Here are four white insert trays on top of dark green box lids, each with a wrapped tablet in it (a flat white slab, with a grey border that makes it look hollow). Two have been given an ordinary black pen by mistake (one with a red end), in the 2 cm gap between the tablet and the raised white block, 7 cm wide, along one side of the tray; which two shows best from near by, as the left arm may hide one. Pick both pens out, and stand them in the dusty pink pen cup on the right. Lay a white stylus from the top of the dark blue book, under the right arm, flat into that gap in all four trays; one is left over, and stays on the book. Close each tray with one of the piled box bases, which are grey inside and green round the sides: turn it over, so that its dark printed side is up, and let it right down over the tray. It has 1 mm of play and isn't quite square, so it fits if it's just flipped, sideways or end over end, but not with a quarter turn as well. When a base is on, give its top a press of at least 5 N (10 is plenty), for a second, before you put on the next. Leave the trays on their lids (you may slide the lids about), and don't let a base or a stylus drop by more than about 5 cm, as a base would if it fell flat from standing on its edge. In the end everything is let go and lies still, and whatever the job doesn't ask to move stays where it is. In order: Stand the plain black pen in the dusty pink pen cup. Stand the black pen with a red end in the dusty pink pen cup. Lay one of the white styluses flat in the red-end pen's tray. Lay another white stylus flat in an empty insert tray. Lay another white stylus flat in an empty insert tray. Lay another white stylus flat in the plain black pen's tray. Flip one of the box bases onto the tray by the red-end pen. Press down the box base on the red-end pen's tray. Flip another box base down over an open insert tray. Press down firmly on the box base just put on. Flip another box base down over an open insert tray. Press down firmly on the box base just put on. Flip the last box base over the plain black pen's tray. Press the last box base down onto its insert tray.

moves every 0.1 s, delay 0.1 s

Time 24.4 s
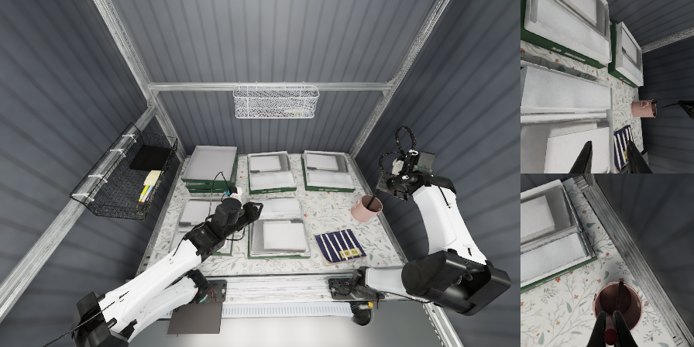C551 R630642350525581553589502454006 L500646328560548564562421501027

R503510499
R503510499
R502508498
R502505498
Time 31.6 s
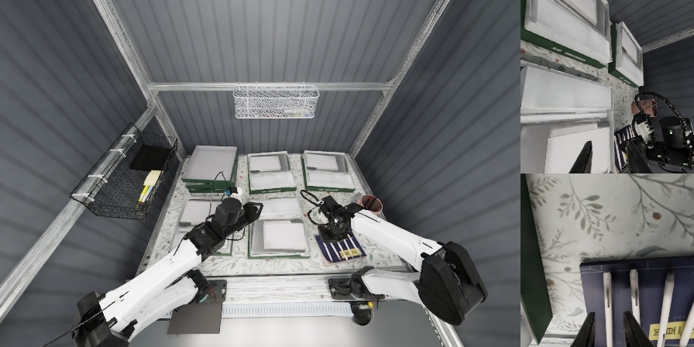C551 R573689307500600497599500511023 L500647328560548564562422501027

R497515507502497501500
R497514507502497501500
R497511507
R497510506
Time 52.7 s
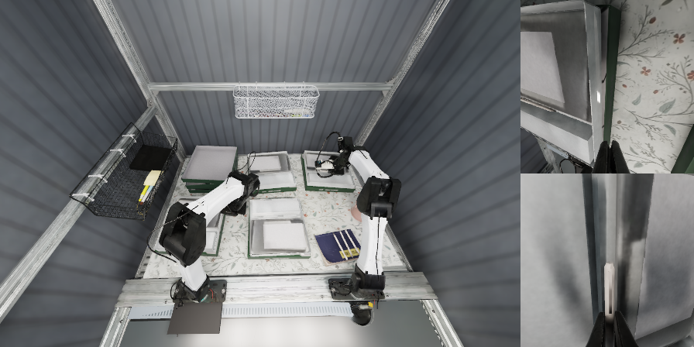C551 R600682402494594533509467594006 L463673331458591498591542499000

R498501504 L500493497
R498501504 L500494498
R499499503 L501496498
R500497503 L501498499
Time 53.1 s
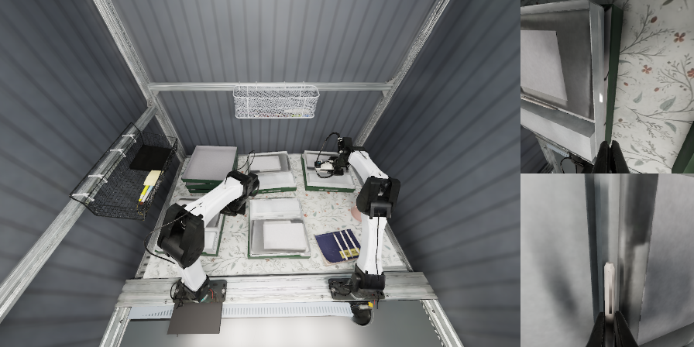C551 R600684402492594533508468594006 L463671331459591499591541500000

R500495503
R501495503
R500495502
R500497501
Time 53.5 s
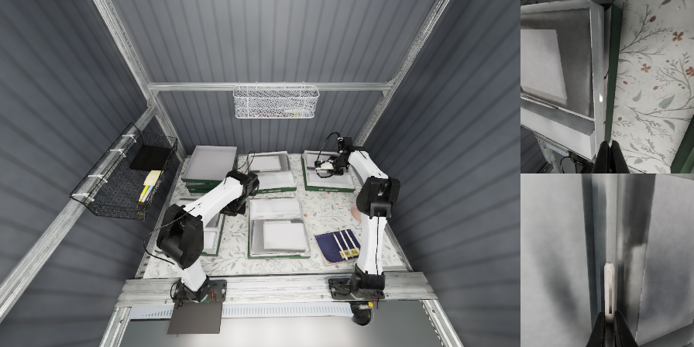C551 R600683403492594534508467594006 L463671330460591499591540500000

hold
hold
R500499500500500500514 L496497507504496501530
R500499500500500500506 L491492514508490501530
R500488497 L483484525514481502520
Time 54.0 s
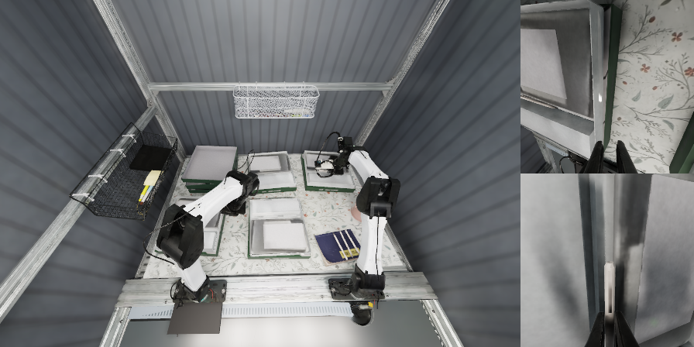C551 R600683403492594534508466594016 L464670331460592500592540502028

R501478494 L475479535520474503500
R500469482499504500500 L466474543524467505500
R499464470498508500500 L463474546526463507500
R497466452496515501500 L461478549527460507500
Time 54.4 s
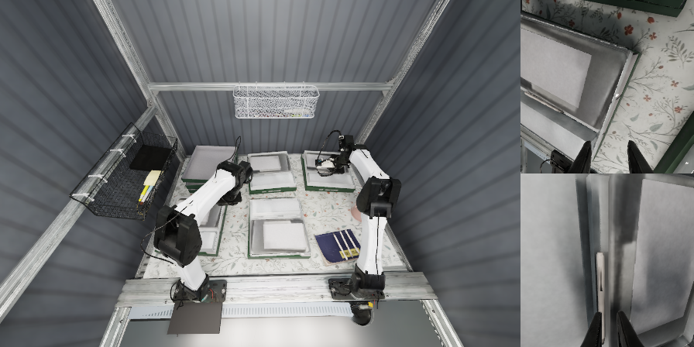C551 R600680402492594534509467594012 L458662341461592508588534533029

R495466440495521502500 L461484549526458508500
R494471429495528502500 L460491548526458508500
R493476424494532502500 L460495548527457508500
R491481420493535502500 L461500545526460507500
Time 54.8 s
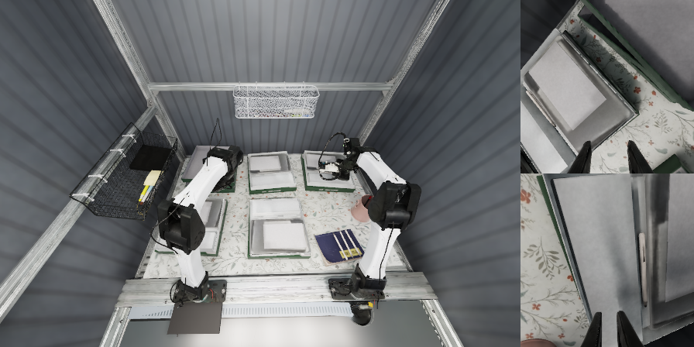C551 R599673382495596527528475593012 L448654357454587516565521573029

R491482420493536502500 L463503543525462507500
R493487417493537502500 L468505537521467507500
R493491413491538503500 L473505532519472506500
R493497412491538503500 L477508525514476506500
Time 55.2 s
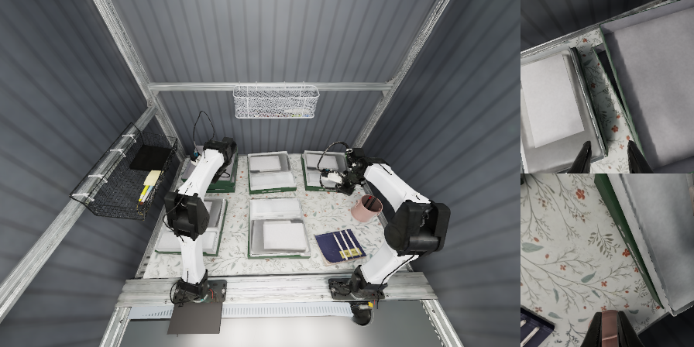C551 R596668357499598520557484581012 L439653370446582518533501594029

R493501412490538503500 L478509521511479506500
R493506411489538502500 L480517518506483506500
R493508411489538502500 L482527513502486506500
R494509416489535502500 L485530507497491506500
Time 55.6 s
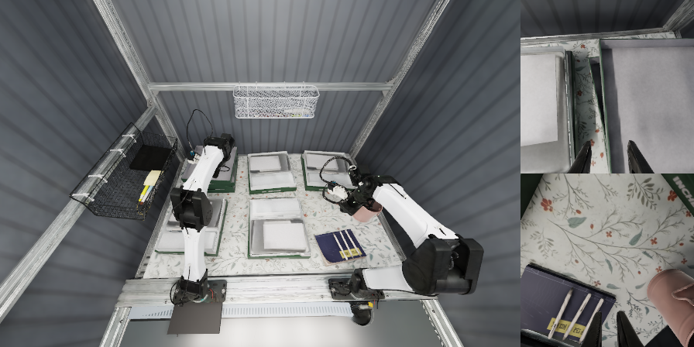C551 R593668331500599511582493557012 L435654377441579517514489598029

R495510422490533501500 L489529504495494506500
R496516432491529501500 L491520503496497505500
R495524439491526501500 L491513502497498505500
R497534456492519501500 L491509502498499505500
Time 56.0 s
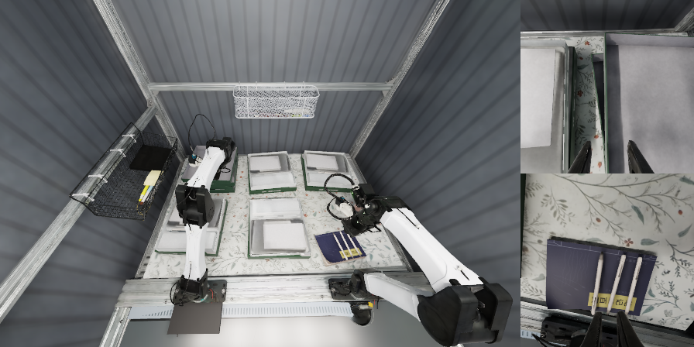C551 R591673307500600503596499528012 L434659378440579512509491599029

R498540473495512501500 L491509502498499505500
R499535488498507500500 L492509502498499505500
R499527497501504500500 L492509502498499505500
R500514502503503499500 L493509502498499504500
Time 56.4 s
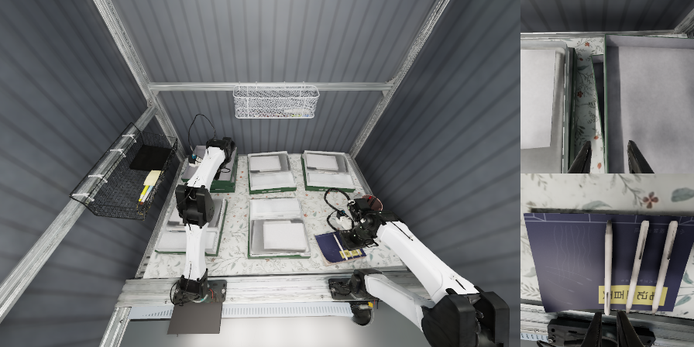C551 R591683300499600496598502519012 L433659378439578512508491599029

R500509501 L495509501498499503500
R500505498 L497506501
R500505496 L499503500
R500505494
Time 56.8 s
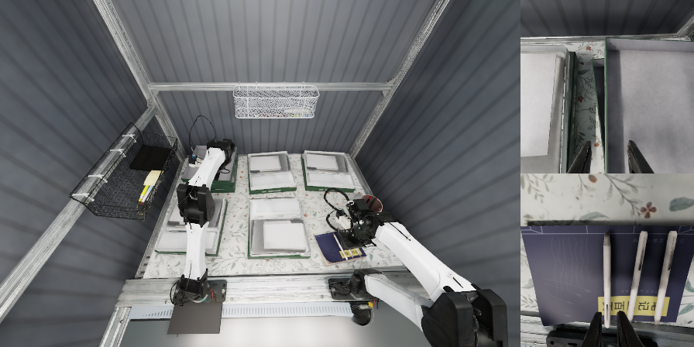C551 R590684302499600500598502518012 L431661378436576511508493599029

R501505493
R501503494
R502501497
hold
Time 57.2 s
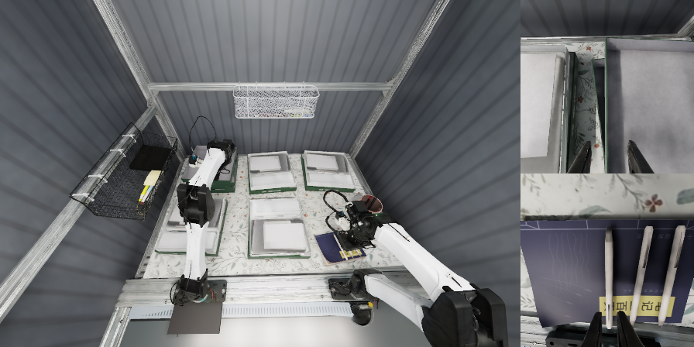C551 R590685300499600499598502517012 L431662378436576510508493599029

hold
hold
hold
hold
R501507497499499500512 L500508499498500500500
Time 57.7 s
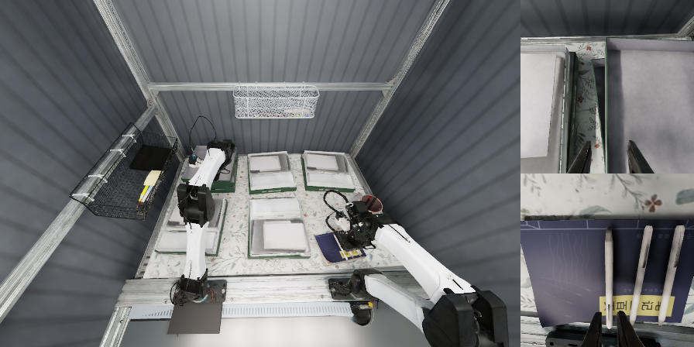C551 R590685300499600499598501517012 L431662378436576510508493599029

R501514494499500500512 L500518499495500500500
R500518495500500500507 L500526499494500500500
R500516499 L500531500494500500500
R500512504 L500529500495500499500
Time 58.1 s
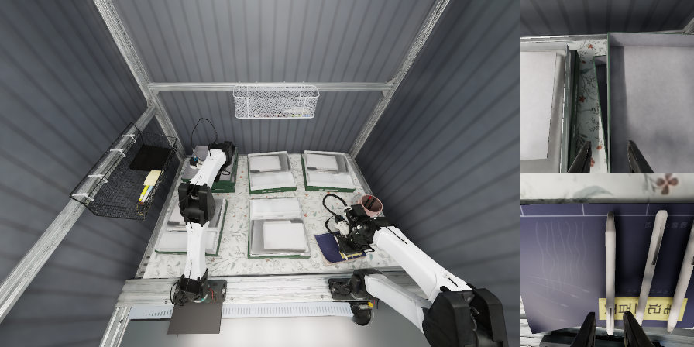C551 R590690297499600496598502517024 L431666378436576507508497600029

R500509506503500500500 L500523502497500499500
R500508506 L501513503
R500507506 L501508502
R500505504 L501506501
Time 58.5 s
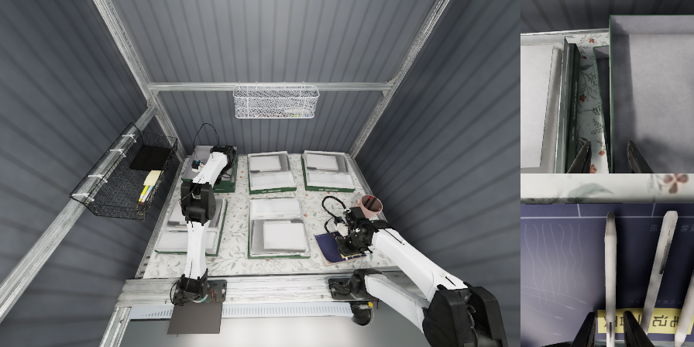C551 R590693297499600498599501517024 L431672378435576505507499600029

R500503503 L501506500
R500503503 L501505500
R500503503 L501505500
R500503503 L501505499
R500503503 L501504500
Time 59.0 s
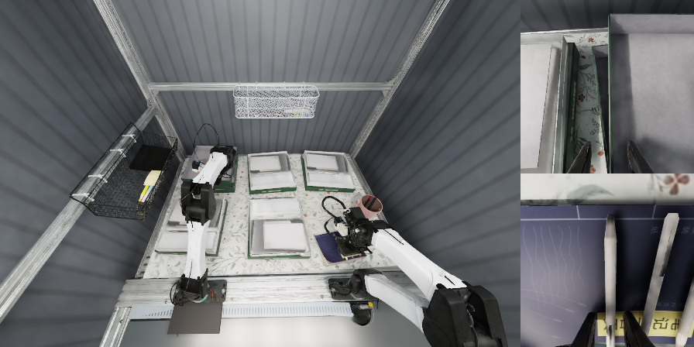C551 R590693297499600498599501517024 L431672378435576505507499600029

R500503502 L501503500
R500503502 L501502500
R500503502
R500503502
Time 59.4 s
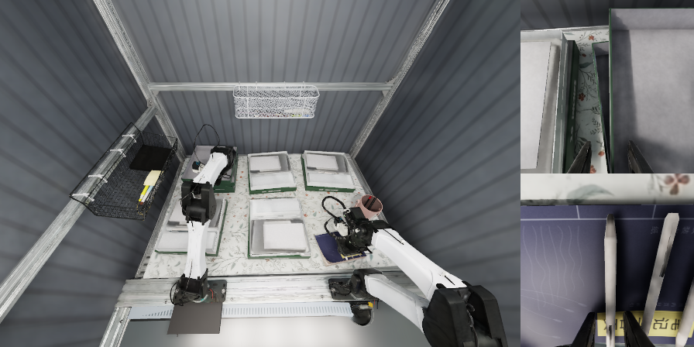C551 R590693297499600498599501517024 L431673378436577504507500600029

R500503502
R500503502
R500503502
R500503502
R500503502
R500503502500500500476
R500503502500500500476
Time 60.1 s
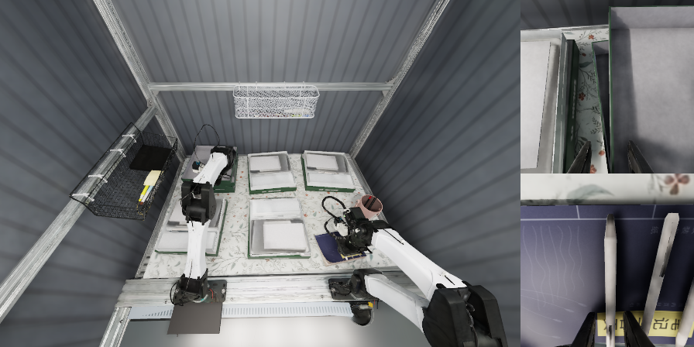C551 R591693298499600498599501517016 L431673378436577504508501600029

R499503501500499501491
R500502499499499500494
R500502499499500500494
R500502499499500500494
R500502499
R500502499
R500491499
R500479499
R499459501
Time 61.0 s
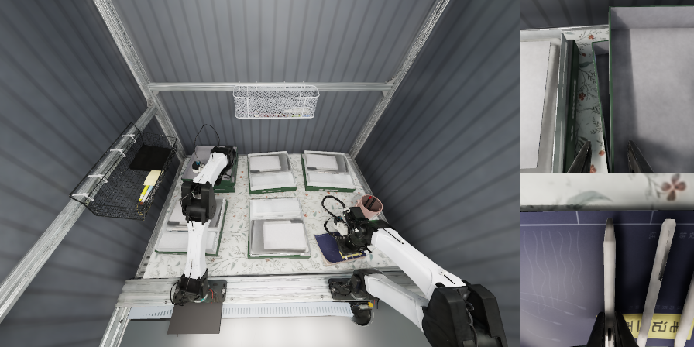C551 R590693298499600498599501517006 L431673378436577504508501600029

R499441502
R492435514503493499494
R485440521502487498494
R475460536503479496494
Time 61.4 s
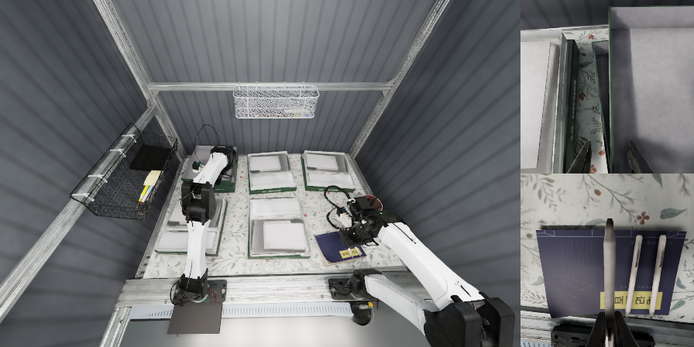C551 R589677304499600504598500521006 L431673378436577504508501600029

R470477551505474495494
R467489562508471494494
R466490572512469494494
R464487579516467495494
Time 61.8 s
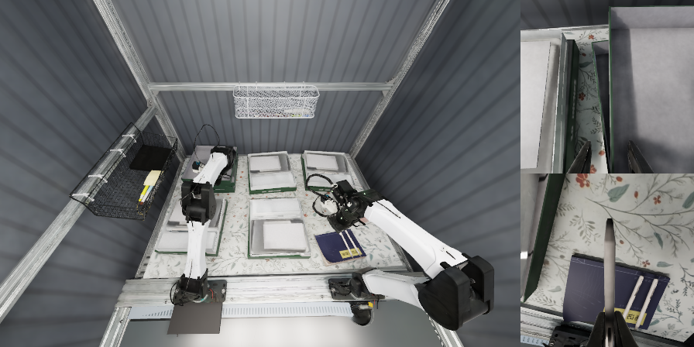C551 R578672319503600506589495546006 L431673378436577504508501600029

R463485582518466495494
R462486583518465495494
R461488583517464495494
R461490583516464495494
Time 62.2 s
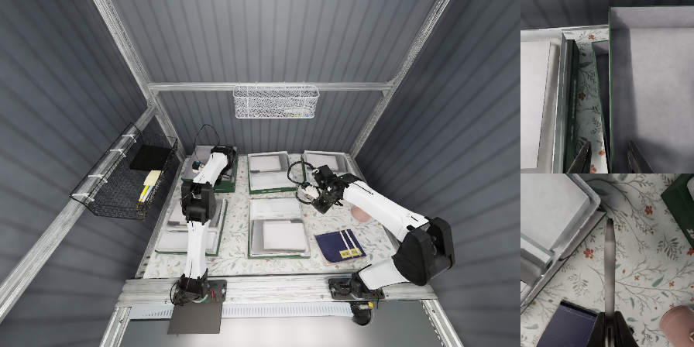C551 R565671345503598522566482573006 L431673378436577504508501600029

R460492582516463495494
R459492581517463494494
R458492580517462494494
R459492578516463494494
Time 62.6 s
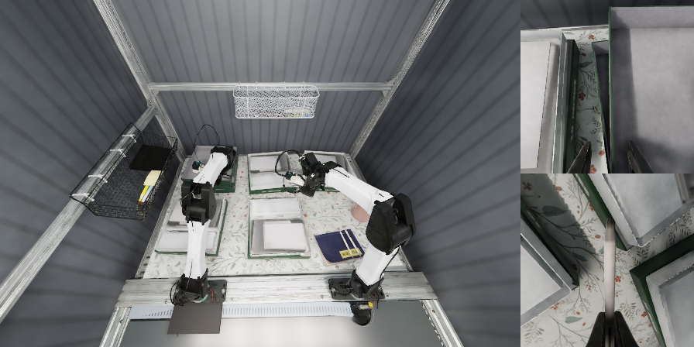C551 R554673367498594533540471587006 L431673378436577504508501600029

R459492576516463494494
R464493566514467495494
R467493556512470496494
R473499545509476497494
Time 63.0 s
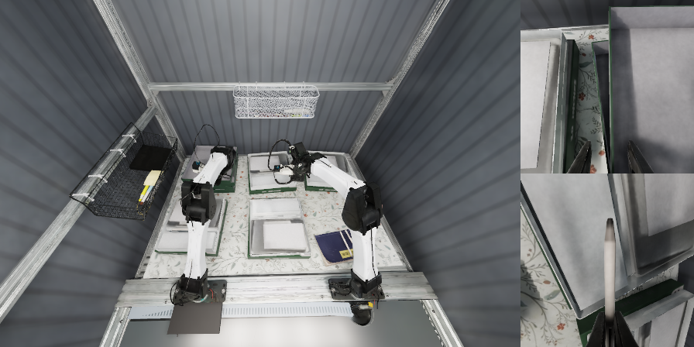C551 R543674390492589544510456589006 L431673378436577504508501600029

R477503538507480498494
R485513527503486499494
R491519519501491500494
R495518510500494501494
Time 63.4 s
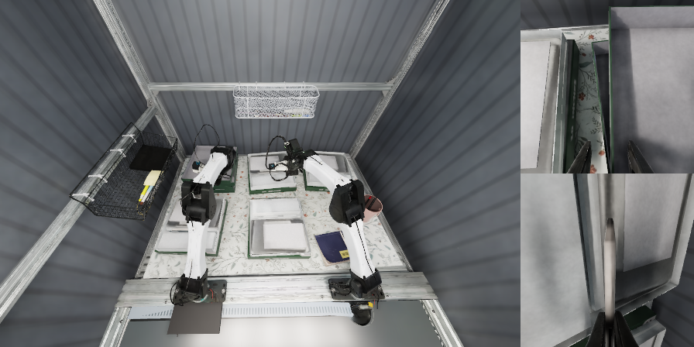C551 R537679402487587547492451587006 L431673378436577504508501600029

R495512507501496502494
R496503507503497503494
R497501505502498502494
R498499504
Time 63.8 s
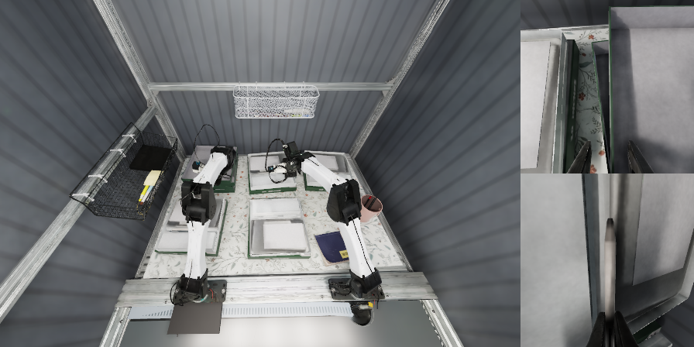C551 R536682402486587547490451587006 L431673378436577504508501600029

R498495505501499502494
R498496504
R498496504
R498496504
R499496504
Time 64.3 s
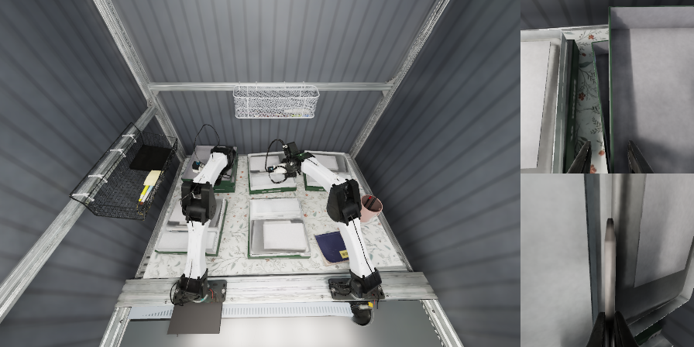C551 R536682403485587547490451587006 L431673378436577504508501600029

R500498502
hold
R501503499
R500503499
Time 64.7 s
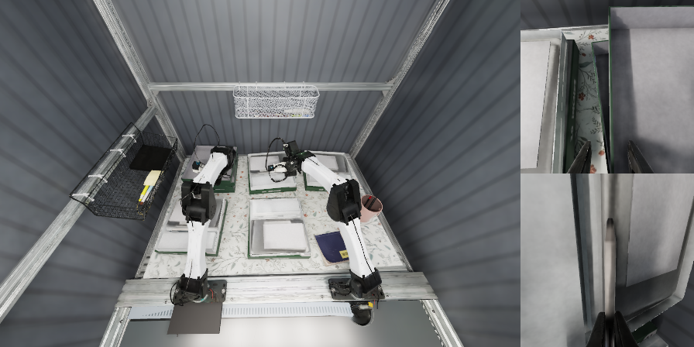C551 R535681404484586548490450586006 L431673378436577504508501600029

R500502499
hold
hold
R500498500
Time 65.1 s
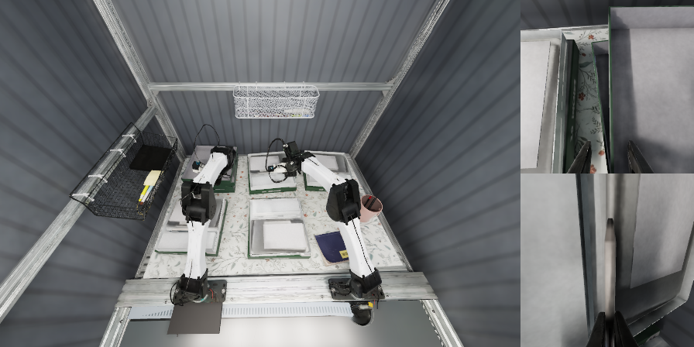C551 R535682403484587547490451586006 L431673378436577504508500600029

hold
hold
R500498500501500500514
R500499500501500500506
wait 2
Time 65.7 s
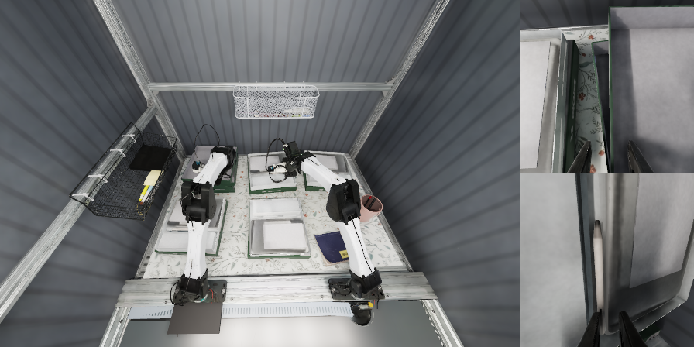C551 R535682404484586548490451586012 L431673378436577504508500600029

hold
hold
hold
R501486497
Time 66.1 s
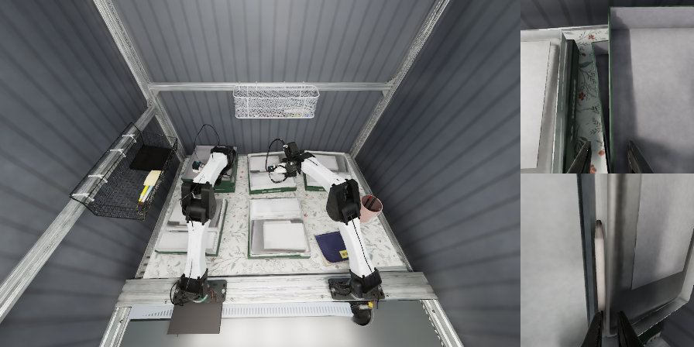C551 R535683403484587547490451587012 L431673378436577504508500600029

R502473494
R508464484499504501500
R514455474498509502500
R523458460496516503500
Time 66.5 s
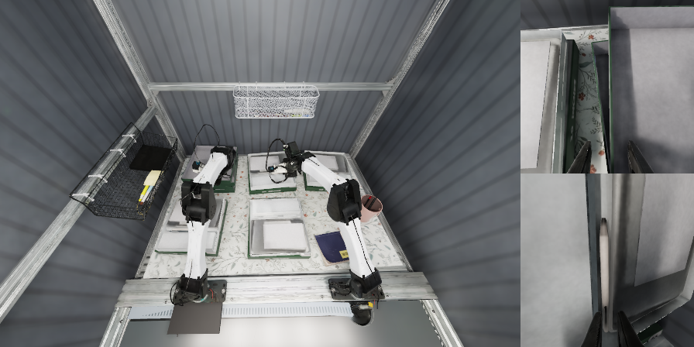C551 R536681401484587546490452587012 L431673378436577504508500600029

R530467451494522504500
R538478441491529505500
R543484437490534506500
R547486433489538506500
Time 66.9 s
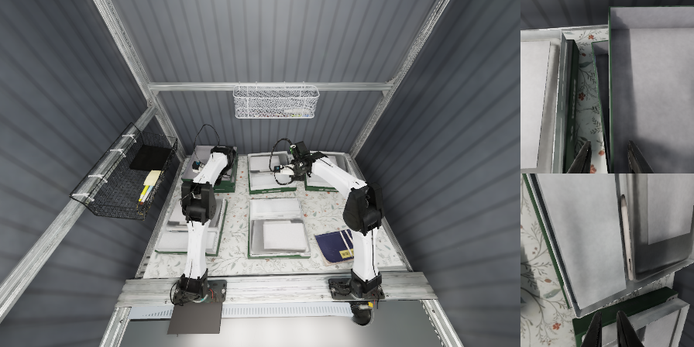C551 R545672385489590542508459591012 L431673378436577504508500600029

R549484433490540506500
R550485432490541506500
R549488430489541506500
R549494428488540506500
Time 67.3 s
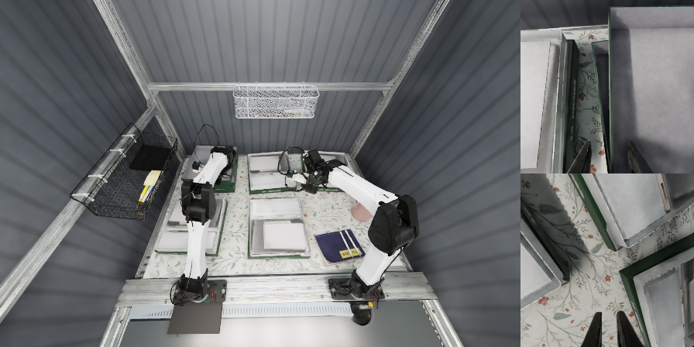C551 R559668363498594534542470586012 L431673378436577504508500600029

R549499427487540506500
R548504426486540506500
R546506425486539506500
R544507425486539506500
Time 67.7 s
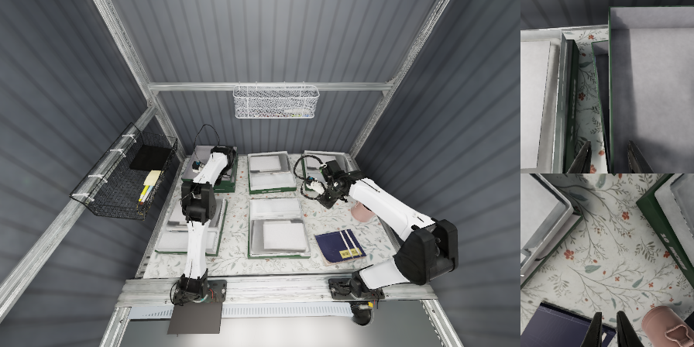C551 R577668340504598521576483562012 L431673378436577504508500600029

R542508424486538507500
R537507430486535507500
R533508434487531506500
R526515443488526506500
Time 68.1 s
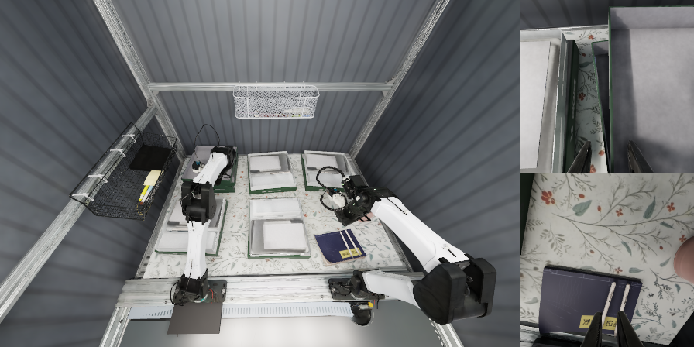C551 R592671319504599510595493531012 L431673378436577504508500600029

R522522447488522505500
R512531463490515504500
R505536477493508503500
R499530491497503502500
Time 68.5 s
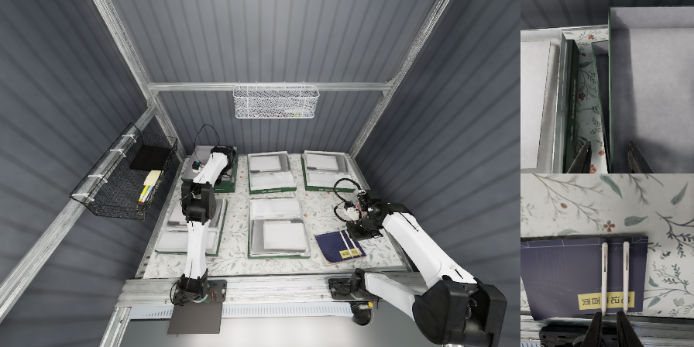C551 R598680306502600499599498513012 L431673378436577504508500600029

R499523499
R499511504
R499505503
R499502500
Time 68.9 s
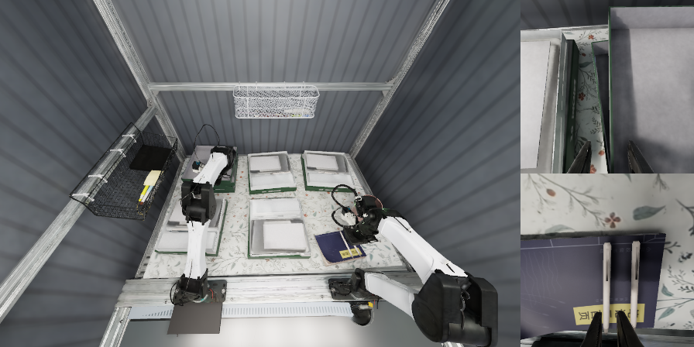C551 R598686306501600500599499513012 L431673378436577504508500600029

R499501497
R499501496497502501500
R499501495497501501500
R499501495
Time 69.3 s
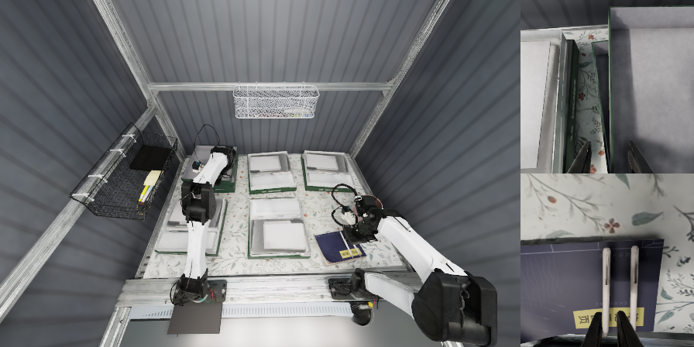C551 R598686306501600500599499513012 L431673378436577504508500600029

R500500496
R500500496
R500500497
hold
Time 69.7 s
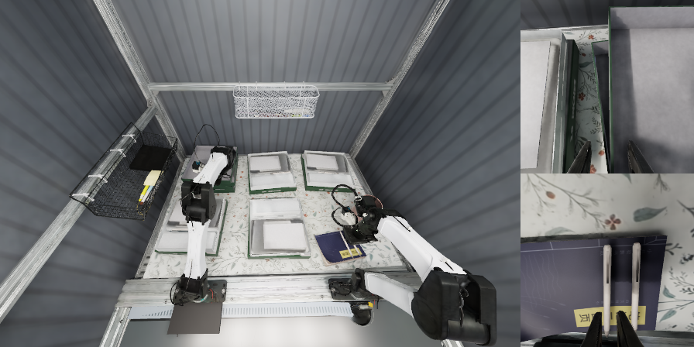C551 R598686306500600499599500512012 L431673378436577504508500600029

hold
hold
hold
hold
R499507500501501500512
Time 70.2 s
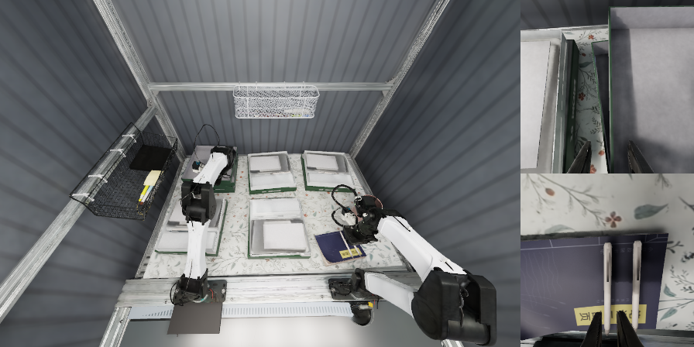C551 R598686305500600498599500512012 L431673378436577504508500600029

R498515500501503500512
R498518501501503500507
R499517505502502500500
R500513508503501499500
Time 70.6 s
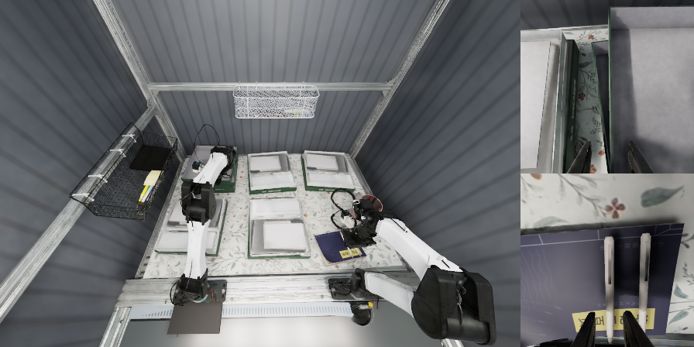C551 R598690303500600496600500509023 L431673378436577504508500600029

R500511509503500499500
R500508508504500499500
R500508508503500499500
R500505506
